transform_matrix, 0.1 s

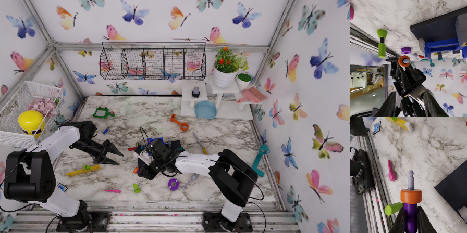R 183 72 94, -4 73 -69, 78 -40 -48, 15. L 223 174 158, -16 -79 -59, 97 -23 5, 41. Camera -125 -75 881, 63 -1 -77, 0 -100 1
right matrix: 0.622 0.782 -0.043 0.183 0.557 -0.403 0.726 0.072 0.550 -0.475 -0.686 0.094; gripper: 0.015
left matrix: 0.175 0.972 -0.158 0.223 0.562 -0.230 -0.795 0.174 -0.809 0.050 -0.586 0.158; gripper: 0.041

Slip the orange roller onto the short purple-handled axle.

right matrix: 0.831 0.529 0.171 0.178 0.365 -0.751 0.550 0.032 0.420 -0.394 -0.818 0.068; gripper: 0.000
left matrix: 0.509 0.858 -0.075 0.228 0.621 -0.426 -0.658 0.196 -0.597 0.288 -0.749 0.173
